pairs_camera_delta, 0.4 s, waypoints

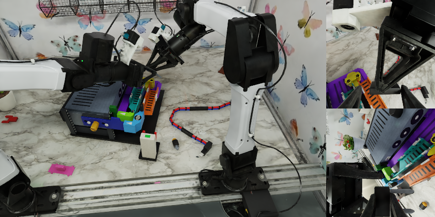R -36 -133 745, -76 58 29, 52 29 80, 23. L -55 -121 738, 70 -15 69, 68 42 -60, 60. Camera 685, -1 -69 -72

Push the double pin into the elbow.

R: position x=+0 y=+0 z=+1 grip=-23 | L: position x=+7 y=-3 z=+0 rotation rx=+0.5 ry=-0.1 rz=-0.1 grip=-1
